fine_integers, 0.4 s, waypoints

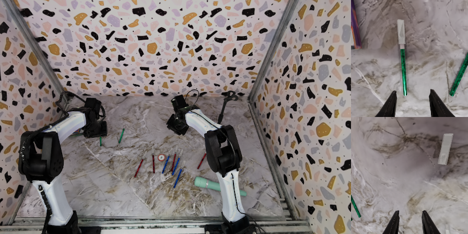R 463 -82 64, 30 31 -90, -39 -82 -41, 30. L 437 284 63, 29 6 -96, 19 -98 -1, 43. Camera -136 -75 877, 64 -2 -76, -2 -100 1
46336,-8184,6418,-26671,6392,-3152,2955,43710,28407,6251,-30587,-2901,-4619,4341

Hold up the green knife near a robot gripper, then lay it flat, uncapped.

45852,-6472,9079,-25668,5959,-3424,3086,42853,29893,7740,-30435,-3605,-4828,4414
